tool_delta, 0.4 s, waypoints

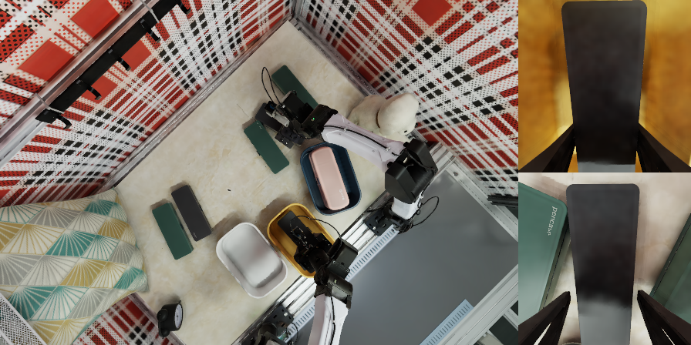R 100 853 189, -22 97 15, 53 -1 85, 86. L 166 840 -217, -15 96 23, 76 -4 65, 68. Camera 882, 0 100 3, 100 0 0

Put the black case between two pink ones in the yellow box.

R495500506500499500501 L494495513503499501485
